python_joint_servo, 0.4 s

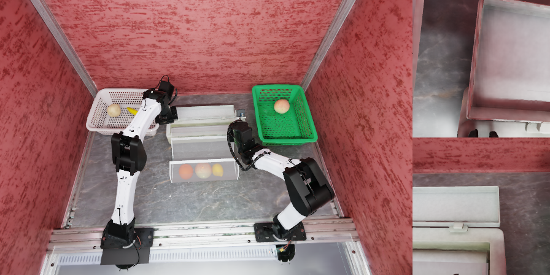R joints 26 94 48 18 21 12, 438 -159 139, 90 4 -43, 4 -100 0, 32. L joints -17 138 133 -69 -1 -26, 506 152 91, 25 -6 -97, 14 -99 9, 6. Camera -115 -1 948, 52 -2 -85, -4 -100 0
right.servo_j([0.460, 1.642, 0.846, 0.309, 0.371, 0.202])
right.gripper.move(0.032)
left.servo_j([-0.294, 2.416, 2.315, -1.205, -0.019, -0.455])
left.gripper.move(0.006)

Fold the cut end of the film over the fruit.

right.servo_j([0.401, 1.452, 0.711, 0.227, 0.232, 0.169])
left.servo_j([-0.321, 2.304, 2.234, -1.183, 0.024, -0.144])
left.gripper.move(0.007)
